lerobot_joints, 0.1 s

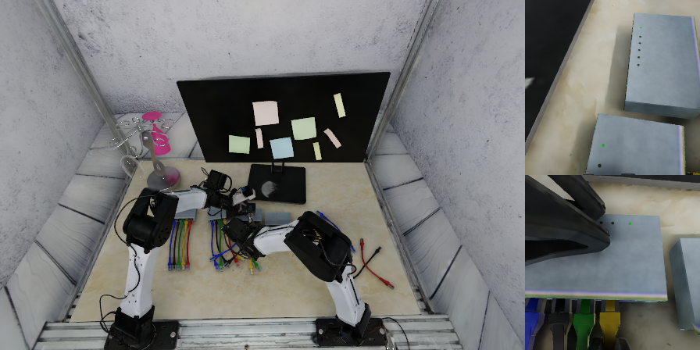R joints 54 117 64 -6 36 45, 345 -10 21, 72 -3 -69, -3 -100 0, 6. L joints -23 129 83 -11 45 47, 424 3 38, 9 -80 -60, -99 -11 -1, 14. Camera -146 -47 877, 67 -1 -74, -1 -100 -1
{"right_j1.pos": 53.7, "right_j2.pos": 117.5, "right_j3.pos": 63.7, "right_j4.pos": -6.1, "right_j5.pos": 36.0, "right_j6.pos": 45.0, "right_grip.pos": 6, "left_j1.pos": -22.9, "left_j2.pos": 128.8, "left_j3.pos": 83.2, "left_j4.pos": -10.9, "left_j5.pos": 44.7, "left_j6.pos": 46.8, "left_grip.pos": 16}

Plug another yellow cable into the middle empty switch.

{"right_j1.pos": 53.9, "right_j2.pos": 117.4, "right_j3.pos": 63.2, "right_j4.pos": -5.3, "right_j5.pos": 36.5, "right_j6.pos": 45.7, "right_grip.pos": 23, "left_j1.pos": -23.2, "left_j2.pos": 129.2, "left_j3.pos": 83.2, "left_j4.pos": -12.6, "left_j5.pos": 43.9, "left_j6.pos": 47.0, "left_grip.pos": 16}
